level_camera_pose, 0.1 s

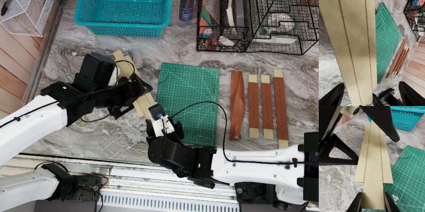R -41 619 193, -45 46 77, 88 6 48, 29. L -84 600 260, 58 76 29, 68 -65 35, 86. Camera 721, -3 93 36, 100 4 0
R490655298455546577588506548029 L479650315558576529568435535086

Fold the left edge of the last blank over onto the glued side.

R488652298448542574585521548000 L482645317566567533560426530086
